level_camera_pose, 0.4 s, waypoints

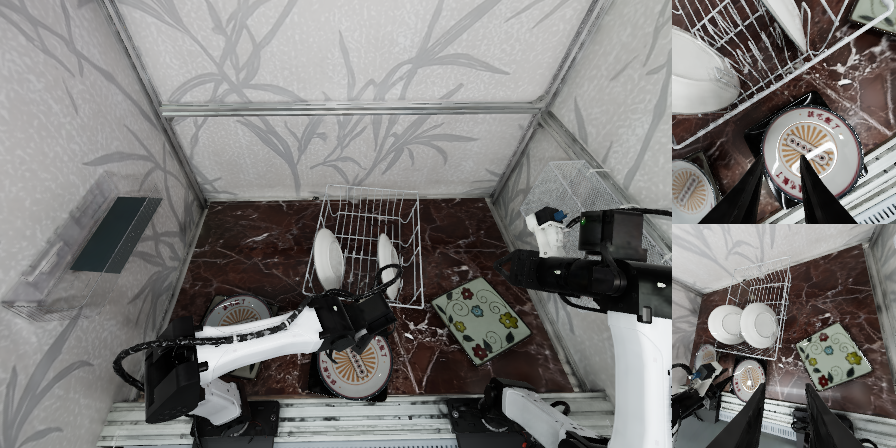R 344 526 326, -26 76 60, 95 32 1, 40. L 42 727 290, 16 89 43, 78 16 -61, 36. Camera 876, 0 77 64, 100 0 0
R586632332474576560595532501040 L510682322516589543578516439036

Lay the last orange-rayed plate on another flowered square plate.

R586632332474575561595531501040 L517667350559577526579451463036
